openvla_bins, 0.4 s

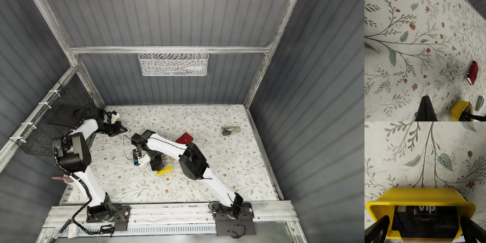R -138 231 884, 13 60 79, -32 -73 61, 94. L -362 55 970, 55 15 82, 80 -38 -47, 0. Camera 886, -1 -63 -78

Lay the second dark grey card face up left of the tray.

128 126 129 128 128 128 248 128 128 128 128 128 128 0
